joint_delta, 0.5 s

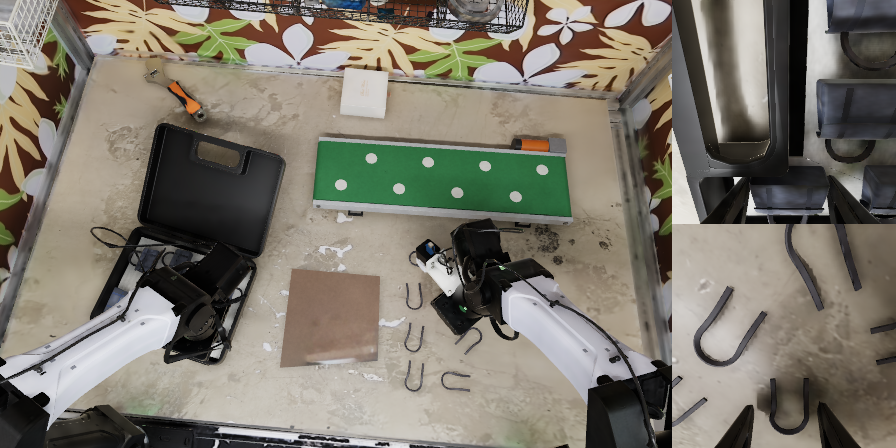R joints 18 94 49 -38 -3 -24, 267 -200 21, 9 9 -99, 68 -74 0, 46. L joints -30 84 41 -47 -6 -108, 190 217 24, 2 11 -99, 97 -23 -1, 54. Camera 62 -3 875, 37 2 -93, 8 -100 1

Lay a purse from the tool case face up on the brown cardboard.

R498513501512500503499 L501500499503503509500
